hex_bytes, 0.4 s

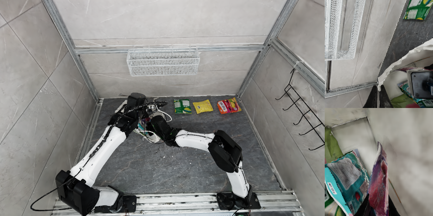R -89 748 513, -53 43 73, 80 -3 60, 20. L -107 573 509, 6 49 87, 33 81 -49, 3. Camera 903, -1 77 64, 100 1 0

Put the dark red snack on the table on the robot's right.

88E8075318498A684CCE88088057FC800800800FFF
